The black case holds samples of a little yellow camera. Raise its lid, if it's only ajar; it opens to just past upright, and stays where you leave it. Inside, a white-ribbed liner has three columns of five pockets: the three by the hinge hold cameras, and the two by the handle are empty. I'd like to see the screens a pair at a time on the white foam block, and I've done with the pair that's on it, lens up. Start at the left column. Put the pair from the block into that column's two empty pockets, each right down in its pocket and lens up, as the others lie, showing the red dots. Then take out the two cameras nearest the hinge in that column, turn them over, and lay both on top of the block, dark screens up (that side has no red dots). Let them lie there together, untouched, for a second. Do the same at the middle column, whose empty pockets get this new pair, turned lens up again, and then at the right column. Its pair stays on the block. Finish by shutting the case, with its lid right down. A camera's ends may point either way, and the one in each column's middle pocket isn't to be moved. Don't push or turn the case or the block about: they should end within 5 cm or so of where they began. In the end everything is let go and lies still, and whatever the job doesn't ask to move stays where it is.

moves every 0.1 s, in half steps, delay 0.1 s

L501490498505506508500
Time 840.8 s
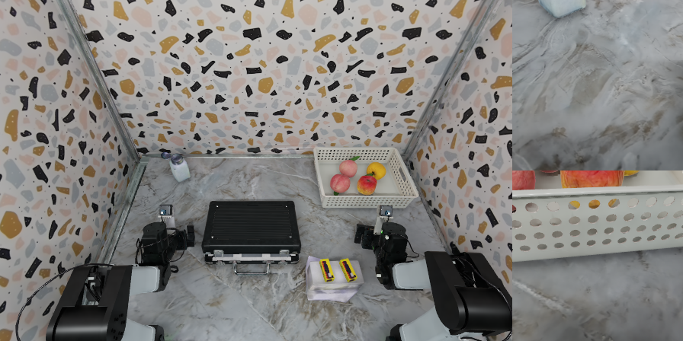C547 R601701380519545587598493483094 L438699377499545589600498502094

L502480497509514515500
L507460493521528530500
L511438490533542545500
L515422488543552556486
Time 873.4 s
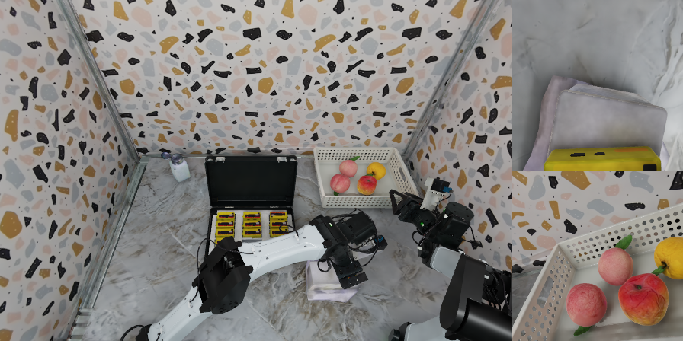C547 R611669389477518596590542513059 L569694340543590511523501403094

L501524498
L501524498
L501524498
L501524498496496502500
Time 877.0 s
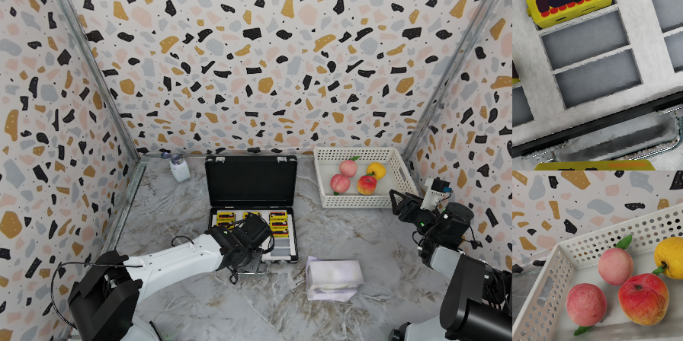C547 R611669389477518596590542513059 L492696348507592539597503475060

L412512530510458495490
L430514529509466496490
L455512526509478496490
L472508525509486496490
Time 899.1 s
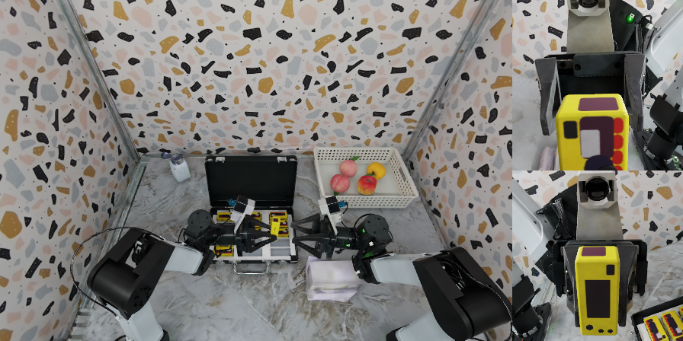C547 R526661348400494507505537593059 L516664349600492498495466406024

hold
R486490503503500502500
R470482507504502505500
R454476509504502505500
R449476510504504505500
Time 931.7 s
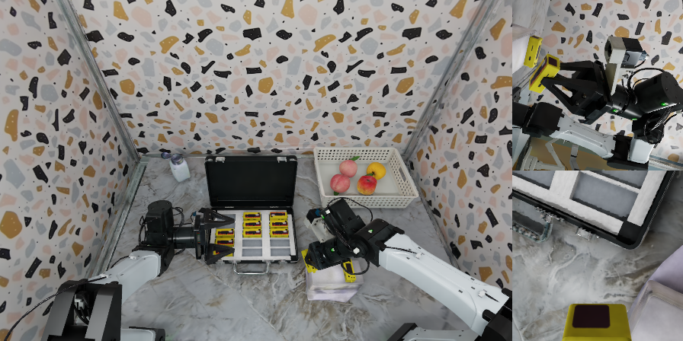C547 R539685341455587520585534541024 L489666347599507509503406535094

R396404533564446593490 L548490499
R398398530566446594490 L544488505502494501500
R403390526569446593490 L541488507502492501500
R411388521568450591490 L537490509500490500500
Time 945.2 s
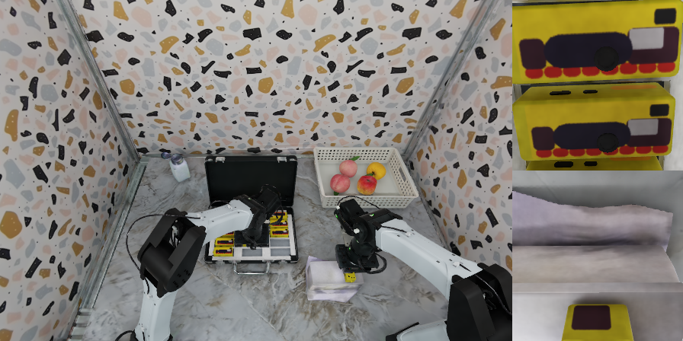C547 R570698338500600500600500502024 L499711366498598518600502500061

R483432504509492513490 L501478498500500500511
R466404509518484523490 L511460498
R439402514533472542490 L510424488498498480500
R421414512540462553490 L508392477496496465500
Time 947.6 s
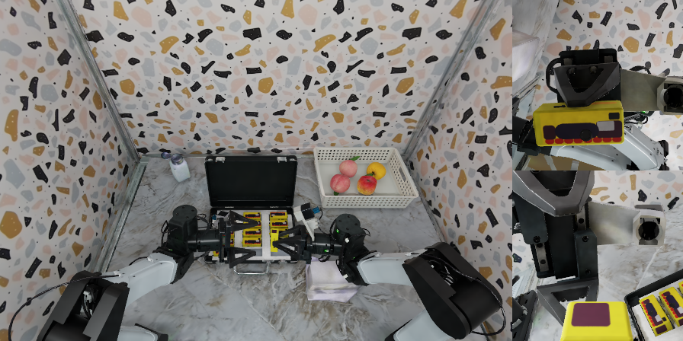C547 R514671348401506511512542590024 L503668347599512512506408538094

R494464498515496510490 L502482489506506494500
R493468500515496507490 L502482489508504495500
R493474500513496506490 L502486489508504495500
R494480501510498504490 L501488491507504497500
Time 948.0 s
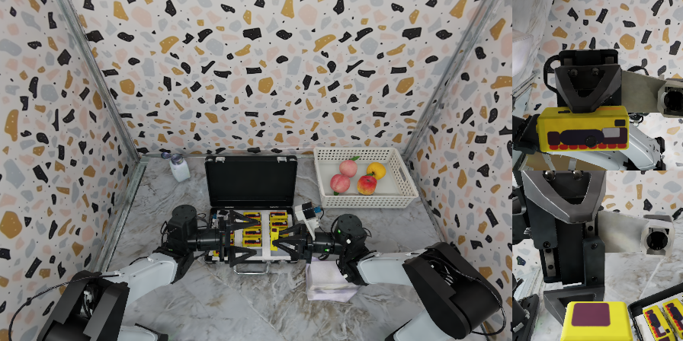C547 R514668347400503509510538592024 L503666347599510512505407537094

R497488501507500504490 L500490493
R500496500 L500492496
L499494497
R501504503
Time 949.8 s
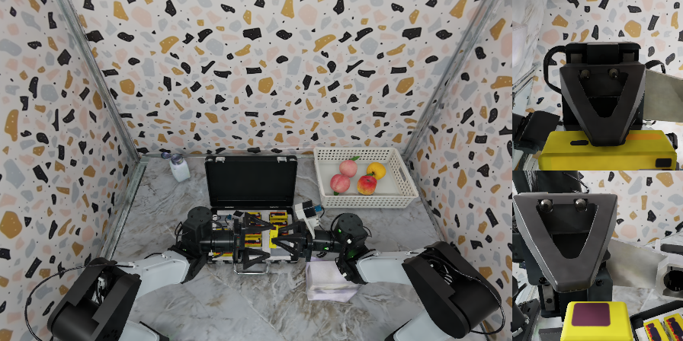C547 R513666348400500508508534594024 L513667345599509506506406534094

L509494520500494500500
L507494519
L506494516
L505498515
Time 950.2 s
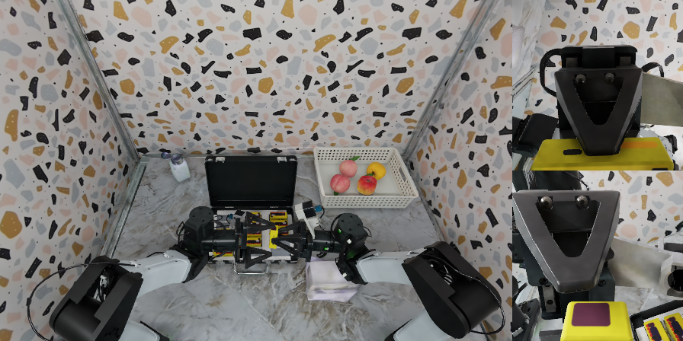C547 R513666347400500508508534594024 L514666345599508507506406534094

L506500513
L504500512498496499460
L504504509497498501460
L501504506497498501471
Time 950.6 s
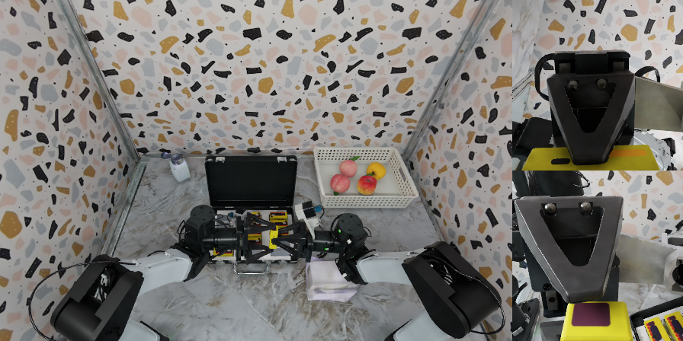C547 R513666347400500508508535593024 L514666346599508508505406534068

L501498503498498499488
L501498503498498499489
L501500503500498500489
hold
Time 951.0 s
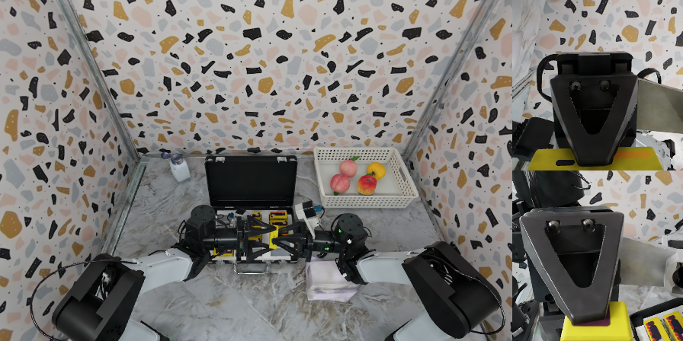C547 R514666348400500509508535593024 L514666347599509508505406535060

hold
R498500499501500498536
R498500499501500498536
R498498499501500498523
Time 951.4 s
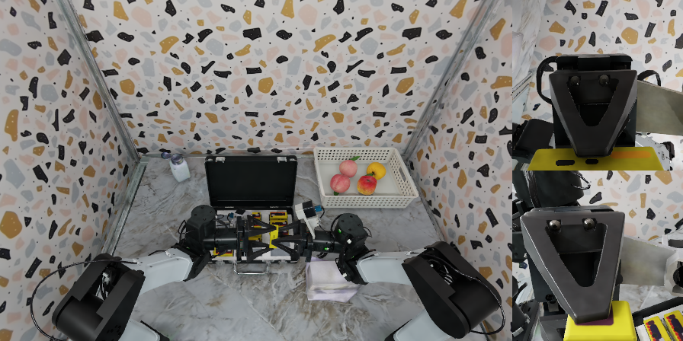C547 R514667348400501509508536593047 L514666347599509510505407535060

R498494499 L499496497
R498494499 L499496494
R498494499 L499496494
R504496500 L483500497502504504490
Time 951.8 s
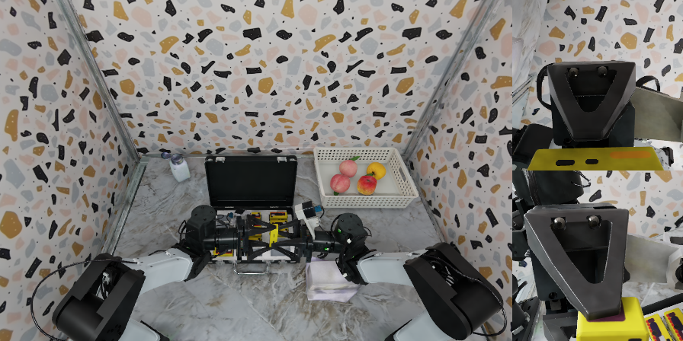C547 R514667347400501509508536593059 L514667348599509511505407535060

R512498500 L465502499505506508490
R526498500 L460520500509508534490
R539500499 L458532502515510555490
R554504497 L468550494517514577490
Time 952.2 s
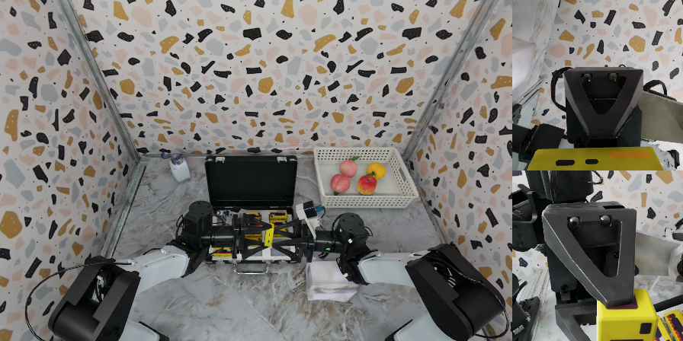C547 R515666347400501509508535593059 L511667350598516510512406533060

R562504492 L466582486515516592490
R564504489 L462612478509514605490
R564504489 L457624475508514611490
R559504485499494502500 L451626473505512615490
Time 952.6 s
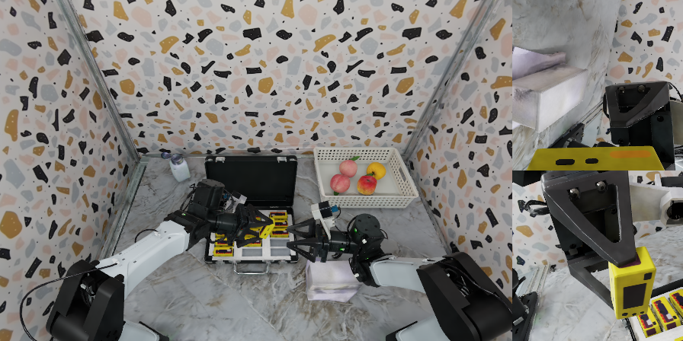C547 R525666348401501511511534593059 L510669354587549511547413518060

R556504486499492502500 L442618480508510614490
R550502484499492502500 L438604486512510612490
R546500484500494500500 L435596494514508608490
R540498482500494500500 L434590499514506601490
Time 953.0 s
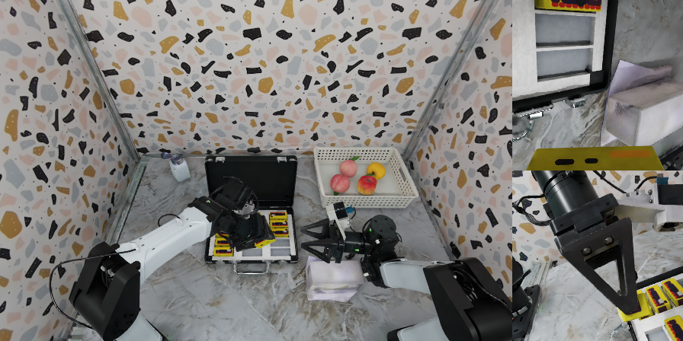C547 R534666347401501511510535593059 L508683352554584512583445509060

R536500485 L434582503514504594490
R531506489496494500500 L435576506512504581490
R528508489494496501500 L439568511510502570490
R523506491 L445556512506502554490
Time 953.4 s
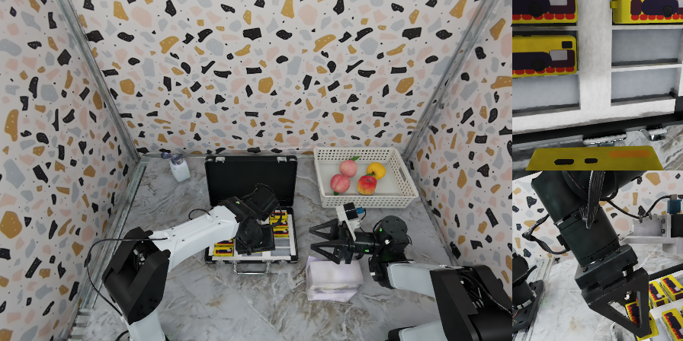C547 R539665346400500509509533594059 L505695353519597517598481502060

R520506491 L455546512503502540490
R512508496 L462528504502502527490
R508510498494498498500 L468514499500500519490
R506512499494500498500 L473508495500500514490
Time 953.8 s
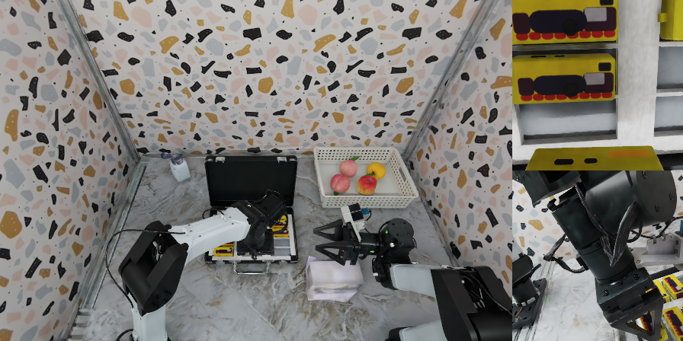C547 R541665345400500508508532594059 L503701355504598520600495501060

R504512500493500500500 L475508494499500513490
R506508502 L477508492497502512490
R504508500 L475508491497500512490
R504510500494500498500 L478508491495502511490
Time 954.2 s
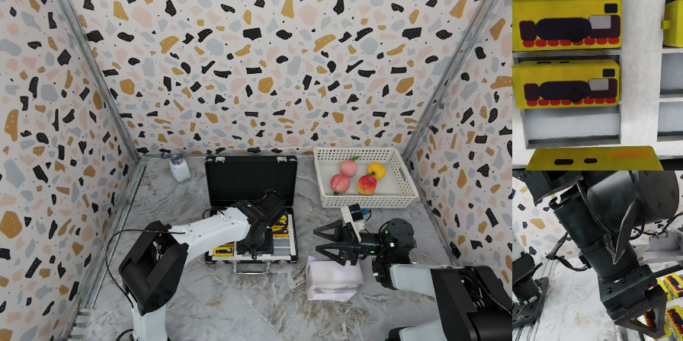C547 R541665345400500508507532594059 L502701356503598521600497501060

R502508501 L480508490496500510490
R502506501 L486508491496500507490
L490506494
L494506494
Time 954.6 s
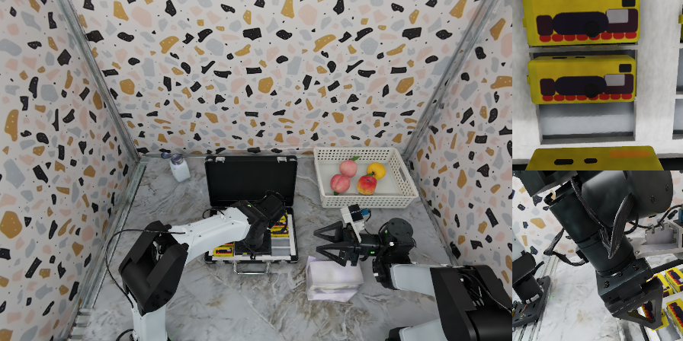C547 R542666345400500508507536593059 L500701355500598520600500500060

L497506498
R500496500 L498504499
R500494500 L498504499
R500494500
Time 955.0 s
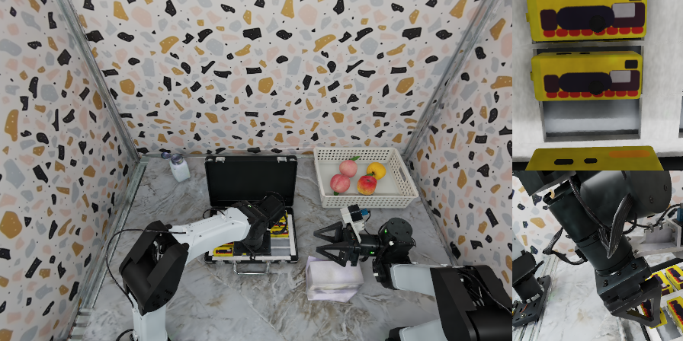C547 R542667345400501508507536593059 L500701355499598520600501500060

R499496502
hold
hold
hold
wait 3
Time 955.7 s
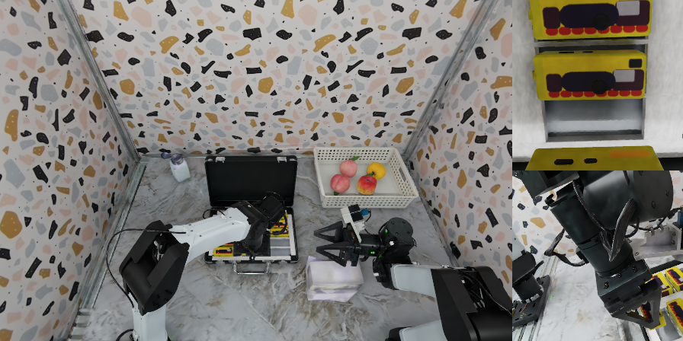C547 R542666345400501508507535593059 L499702355498598519600502501060

hold
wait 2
L503512518505500496490
L505524534508500491490
L502530530506500494490
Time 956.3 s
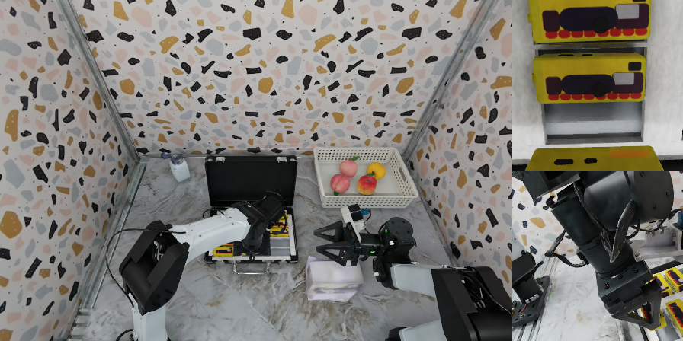C547 R542666345400501508507535593059 L499702356499598520600501501060

L504532519501502498490
L509522508
L509516501
L507510500
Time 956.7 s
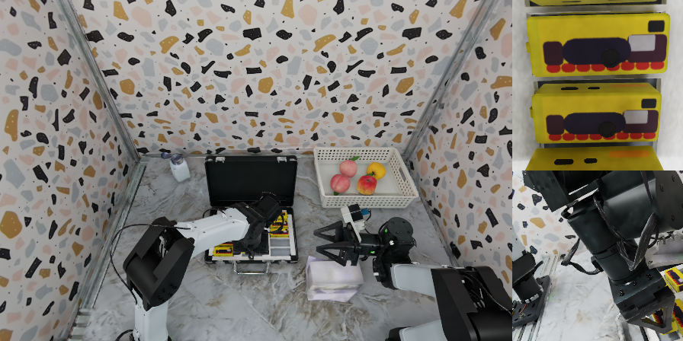C547 R542666345400501508507535593059 L498707358499598521600500501060

L506506499
L506504499
L506504499497502501490
L504504498
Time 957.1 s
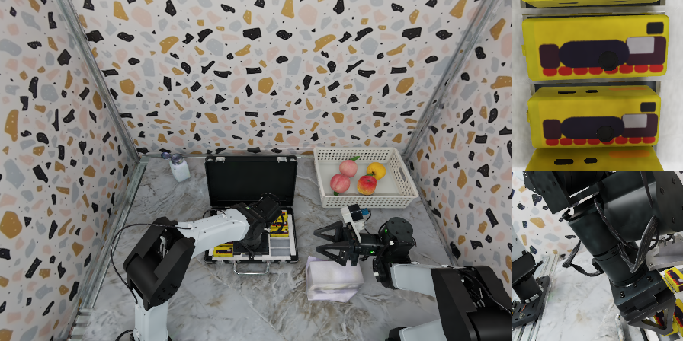C547 R542666345400501508507535593059 L499707359500598521600500501060

L504504498
L506500499
L506498499
L504498500
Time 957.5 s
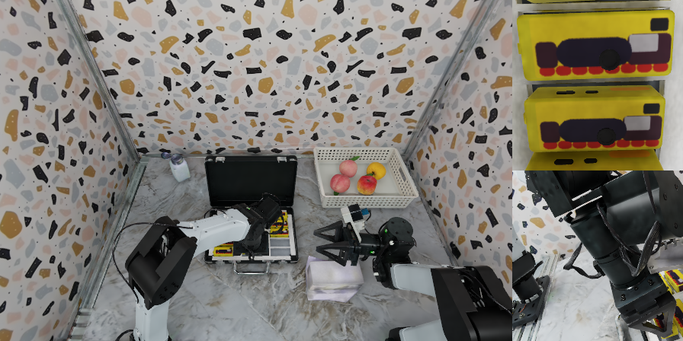C547 R542666345400501508507535593059 L499708358499598520600501501060

L504498500
L504500500
L503504499
L498510499499500502490
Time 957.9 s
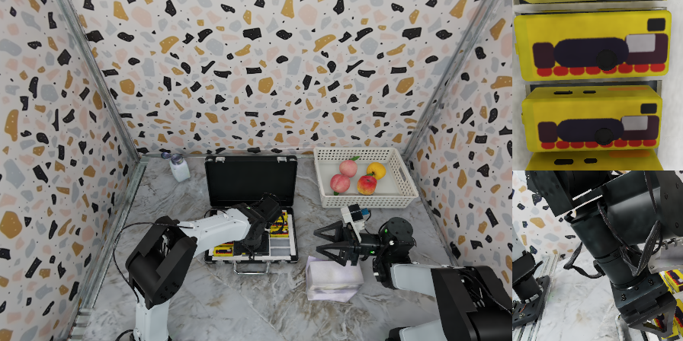C547 R542666345400501508507535593059 L499708358499598520600501500060

L498514499498500503490
L497516498
L498512499498500503490
L498506499
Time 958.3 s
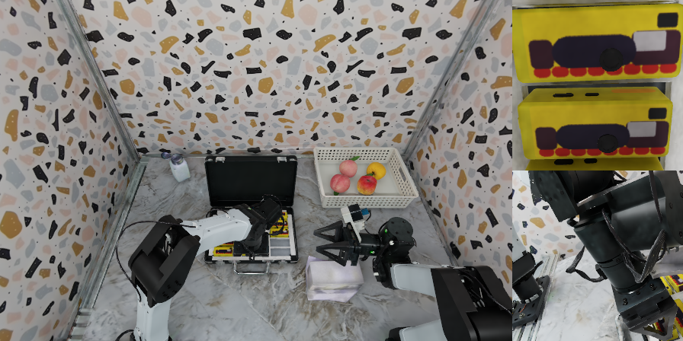C547 R542666345400501508507535593059 L498710358498598518600502500060

hold
hold
hold
L499502502500498500514
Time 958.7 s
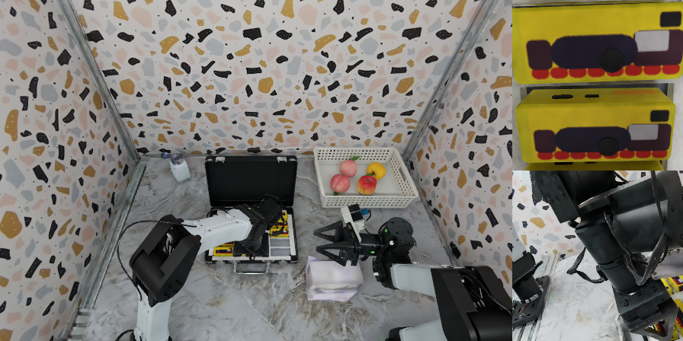C547 R542666345400501508507535593059 L498711358498598518600502500060

L499502502500500500514
L499502502500500500511
hold
hold
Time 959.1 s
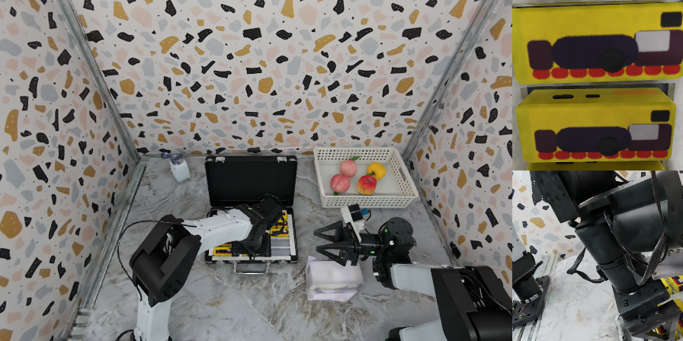C547 R542666345400501508507535593059 L498711358498598518600502500072

hold
L501484498
L500466496503500499500
L502432504514500497510
L500400514527498496510
L500402538550498496505
L500416564569498496500
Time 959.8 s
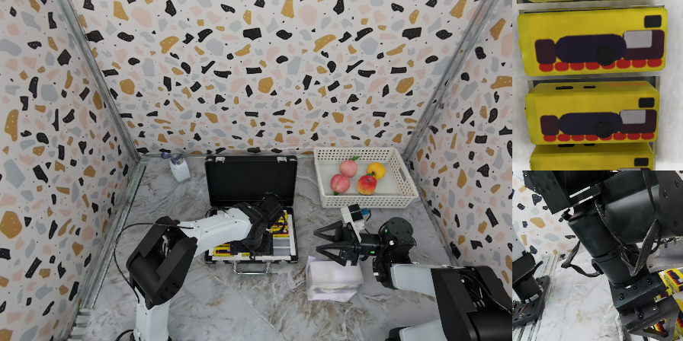C547 R542666345400501508507535593059 L499705359498597523600502499081

L495454579572496498500
L490482586567496502500
L496496588557496500500
L503496585547498497500
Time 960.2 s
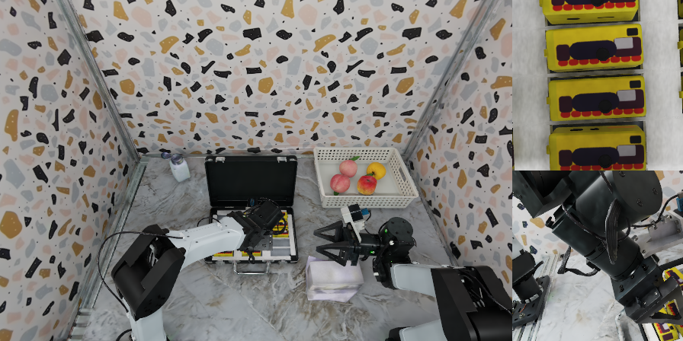C547 R542666345400501508507535593059 L498702366498588548600503499081

L504500571534498495500
L498510556523496498500
L495504537514496500500
L495496523512498500500
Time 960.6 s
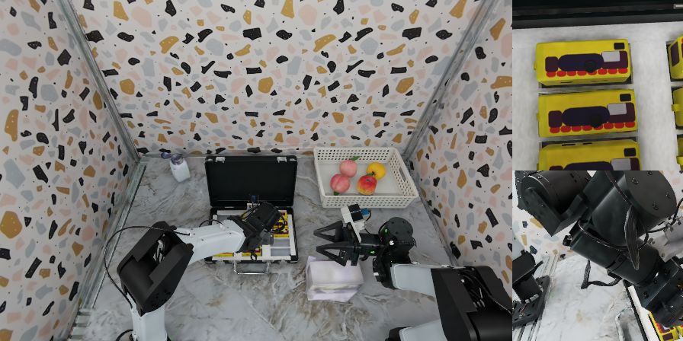C547 R542666345400501508507535593059 L500704375499580560600501499081

L493492515509498501500
L493492512507496500500
L489494510506496502500
L489494510506496502500
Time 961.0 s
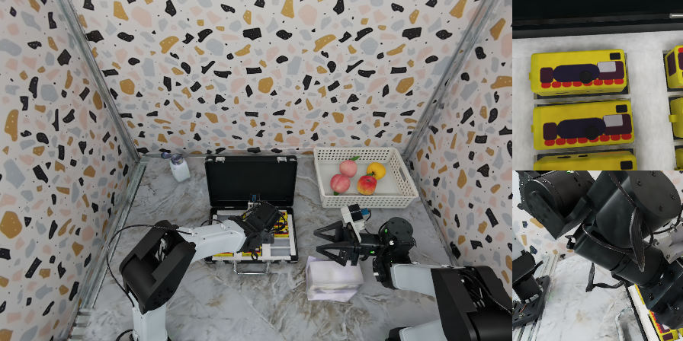C547 R542666345400501508507535593059 L500704376500579561600501499081

L490494508
L492496505
L496496502
hold
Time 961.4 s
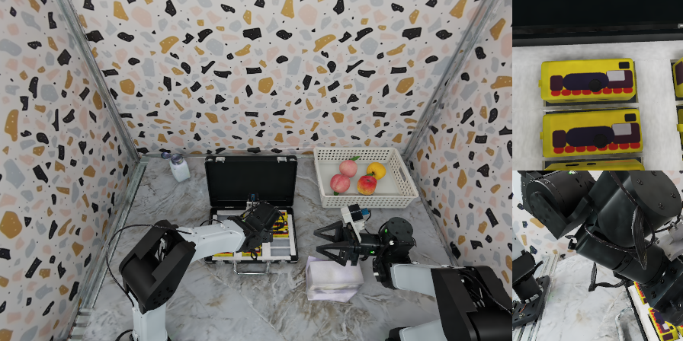C547 R542666345400501508507535593059 L499704377498578563600502500081

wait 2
L500504514499498497500
L499512528499496497500
L501522539499494497500
L508532543
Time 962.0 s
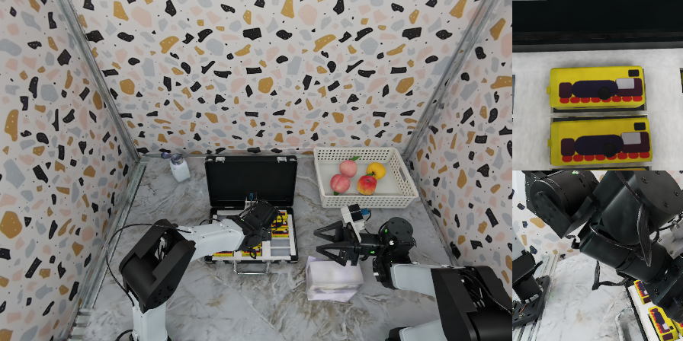C547 R542666345400501508507535593059 L498704379497578563600502503081

L514528535
L513522527
L516512520
L517508518
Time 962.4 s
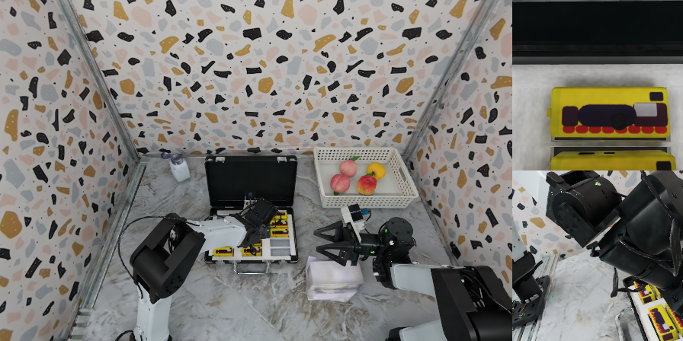C547 R542666345400501508507535593059 L497709383494578563600503505081

L518506513
L517504511
L518502509
L516502508
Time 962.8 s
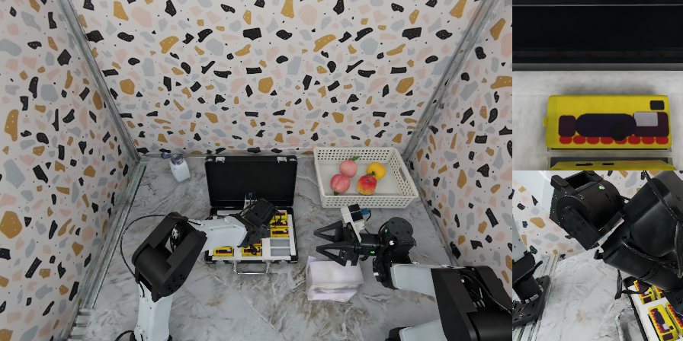C547 R542666345400501508507535593059 L497710384495577563600503505081

L516504508
L513504506
L508504503
L504502500
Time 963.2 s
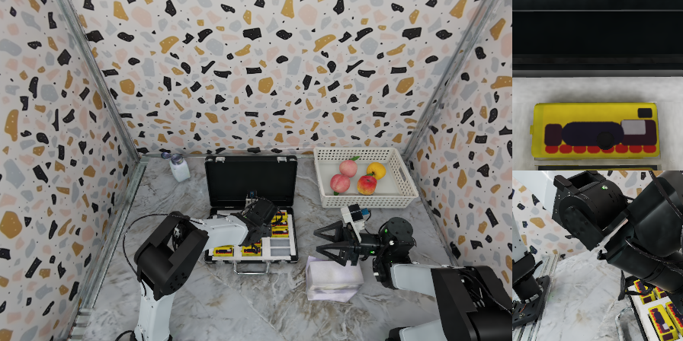C547 R542666345400501508507535593059 L499710385497578563600501504081

L502502501500500500466
L500502500500500500466
L500502500499500502481
L498502499499500502489
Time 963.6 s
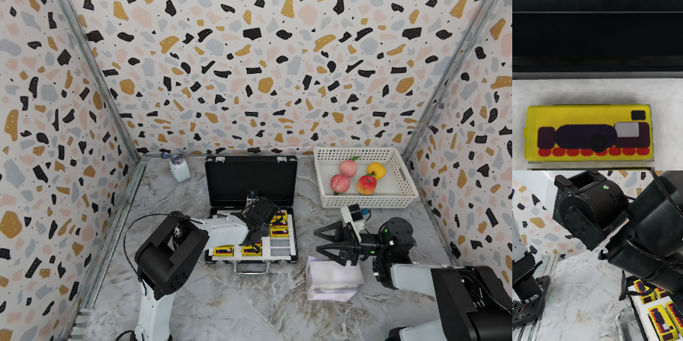C547 R542666345400501508507535593059 L499710385497578563600501503059

L498502499499500502489
L497502498499498502489
L497502498
hold
L497486498
L497470498
L497450498
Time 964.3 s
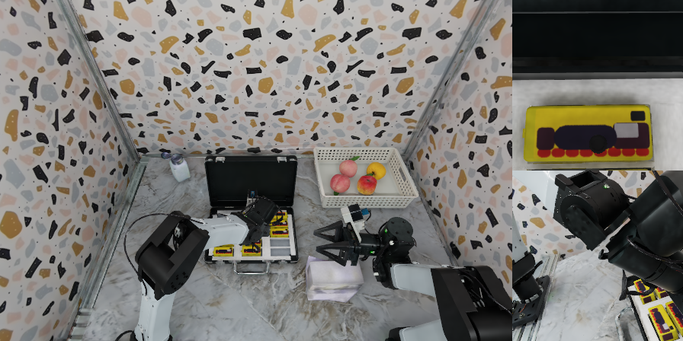C547 R542666345400501508507535593059 L499710385496578562600502503059

L498432499
L502404471504498493490
L506376442505498489490
L516370418500494462490
